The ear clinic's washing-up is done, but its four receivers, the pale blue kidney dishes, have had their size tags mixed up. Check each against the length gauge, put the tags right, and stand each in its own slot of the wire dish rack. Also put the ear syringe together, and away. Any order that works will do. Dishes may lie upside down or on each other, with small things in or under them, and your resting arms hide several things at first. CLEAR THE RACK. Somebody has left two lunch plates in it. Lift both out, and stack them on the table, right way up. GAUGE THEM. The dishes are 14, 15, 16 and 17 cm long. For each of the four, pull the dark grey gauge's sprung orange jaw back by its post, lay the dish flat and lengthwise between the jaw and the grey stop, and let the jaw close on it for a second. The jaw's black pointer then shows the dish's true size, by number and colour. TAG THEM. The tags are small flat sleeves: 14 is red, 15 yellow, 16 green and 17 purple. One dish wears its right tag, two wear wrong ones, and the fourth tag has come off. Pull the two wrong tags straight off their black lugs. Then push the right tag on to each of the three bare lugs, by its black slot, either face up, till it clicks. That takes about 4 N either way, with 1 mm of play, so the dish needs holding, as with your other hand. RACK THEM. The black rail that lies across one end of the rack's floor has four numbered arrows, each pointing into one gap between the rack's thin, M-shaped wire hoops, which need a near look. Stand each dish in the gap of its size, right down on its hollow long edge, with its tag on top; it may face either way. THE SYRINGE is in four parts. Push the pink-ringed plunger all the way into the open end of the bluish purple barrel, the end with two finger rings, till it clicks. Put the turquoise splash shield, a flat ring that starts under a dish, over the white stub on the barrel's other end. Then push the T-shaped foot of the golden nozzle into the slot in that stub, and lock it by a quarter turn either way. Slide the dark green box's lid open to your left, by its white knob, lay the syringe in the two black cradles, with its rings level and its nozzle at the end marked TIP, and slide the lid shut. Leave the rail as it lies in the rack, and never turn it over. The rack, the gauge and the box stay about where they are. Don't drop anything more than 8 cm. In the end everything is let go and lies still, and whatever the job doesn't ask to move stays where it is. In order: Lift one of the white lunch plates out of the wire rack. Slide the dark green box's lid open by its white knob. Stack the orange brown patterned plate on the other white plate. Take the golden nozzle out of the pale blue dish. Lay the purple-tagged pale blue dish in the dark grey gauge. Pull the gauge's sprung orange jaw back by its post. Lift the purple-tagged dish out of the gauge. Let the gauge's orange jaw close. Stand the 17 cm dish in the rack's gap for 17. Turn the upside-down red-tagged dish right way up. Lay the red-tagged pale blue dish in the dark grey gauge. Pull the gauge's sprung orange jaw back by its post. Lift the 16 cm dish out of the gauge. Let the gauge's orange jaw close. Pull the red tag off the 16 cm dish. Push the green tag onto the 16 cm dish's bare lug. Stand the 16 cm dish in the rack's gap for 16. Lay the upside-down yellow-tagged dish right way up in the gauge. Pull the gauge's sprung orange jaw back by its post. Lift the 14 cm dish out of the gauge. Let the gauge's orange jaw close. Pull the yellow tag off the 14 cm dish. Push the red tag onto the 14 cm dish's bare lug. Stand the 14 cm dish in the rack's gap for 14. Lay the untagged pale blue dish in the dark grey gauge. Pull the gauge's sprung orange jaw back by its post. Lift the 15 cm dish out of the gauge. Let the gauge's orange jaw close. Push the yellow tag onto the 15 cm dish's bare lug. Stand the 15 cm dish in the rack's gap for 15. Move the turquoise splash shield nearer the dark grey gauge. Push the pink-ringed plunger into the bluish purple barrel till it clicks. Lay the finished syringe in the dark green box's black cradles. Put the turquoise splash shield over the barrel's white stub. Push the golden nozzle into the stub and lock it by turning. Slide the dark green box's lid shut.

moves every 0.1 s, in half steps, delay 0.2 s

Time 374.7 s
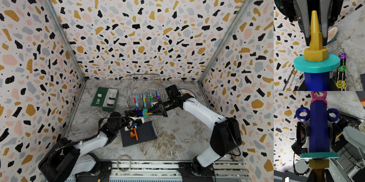C550 R515659335406523473534578447013 L508667346582513555529574439028

R499492494499496507490 L496484505508496496490
R499496494 L496488505505496496490
R501498496 L499492504
R501500496 L499494504
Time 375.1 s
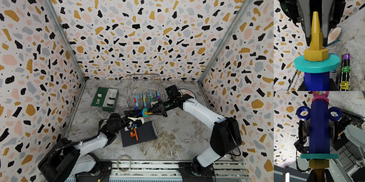C550 R515658335406519472531580448013 L508665346582509557531576443028

R501502496 L498496503
R500502497 L498498503
R500502497 L498498503
R500502497 L498498503
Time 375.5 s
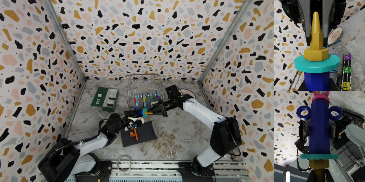C550 R515658335406518472531580449013 L508665346581509557532576443028

R500502497 L499498502
L498496503
L499496504
L499496504
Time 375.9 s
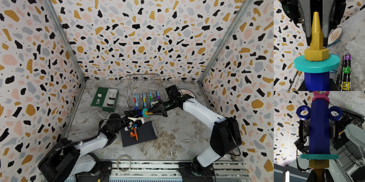C550 R515658334406518472531580449013 L508665345582509557532576443028

L500496503
R498500499500500497518 L499496504
R498500499500500497518 L499496504
R498500499501502498515 L499496504
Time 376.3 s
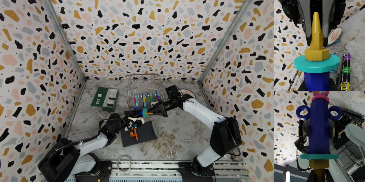C550 R515658334406518471531580448014 L508665345582509557531576443028

R501500508 L502496501
R503500512506504499500 L503496500
R504500508506504499500 L504496498
R512498504 L504496498
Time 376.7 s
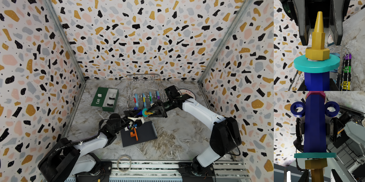C550 R514658333406518470533578447030 L508665346581509558532576444028

R521496499503500500500
R543486490
R561474484498498499500
R558476484
